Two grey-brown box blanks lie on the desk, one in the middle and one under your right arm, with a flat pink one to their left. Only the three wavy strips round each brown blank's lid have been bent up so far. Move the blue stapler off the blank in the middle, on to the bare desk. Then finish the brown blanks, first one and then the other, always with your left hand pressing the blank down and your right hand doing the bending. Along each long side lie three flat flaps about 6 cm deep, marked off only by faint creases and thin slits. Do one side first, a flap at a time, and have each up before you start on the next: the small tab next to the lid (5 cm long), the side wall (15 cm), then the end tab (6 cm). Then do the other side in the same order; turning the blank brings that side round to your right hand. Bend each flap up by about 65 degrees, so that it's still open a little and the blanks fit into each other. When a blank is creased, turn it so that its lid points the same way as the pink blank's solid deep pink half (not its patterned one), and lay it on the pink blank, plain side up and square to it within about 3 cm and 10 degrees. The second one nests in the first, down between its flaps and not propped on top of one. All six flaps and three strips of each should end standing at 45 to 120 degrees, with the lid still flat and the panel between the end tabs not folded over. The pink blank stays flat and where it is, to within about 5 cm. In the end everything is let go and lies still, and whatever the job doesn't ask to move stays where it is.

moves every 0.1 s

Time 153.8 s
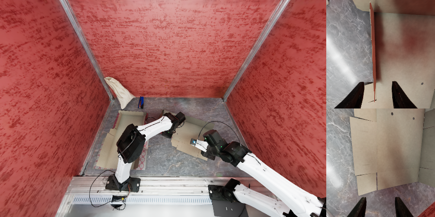C551 R566668311495591542537463585040 L512682342489596527540479589040

R493502502501500500500 L524485525499502491500
R488503503502499501500 L528501530498504491500
R484504505 L528518532496505492500
R479507509504500501500 L530528532496506491485
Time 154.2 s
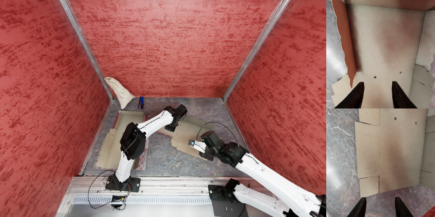C551 R562669310493591542535463586040 L518677351498596529539474588036

R473508512506500501500 L533528534497506489485
R468509514507500502500 L537525537499506486492
R476505513506501502500 L532519530500505488500
R473506516507501503500 L530524528500505488500
